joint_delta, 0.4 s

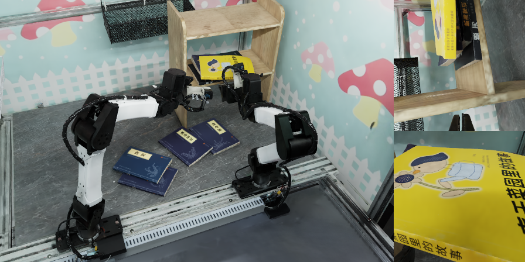R joints -6 50 22 17 -5 -1, 334 -325 220, 98 -2 -19, -1 -100 1, 79. L joints -60 105 79 10 -22 83, 337 -142 264, 78 -57 -26, -21 14 -97, 0. Camera -726 236 1018, 70 -28 -66, -36 -93 1

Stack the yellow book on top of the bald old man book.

R503552539576512511501 L500496490471509501501
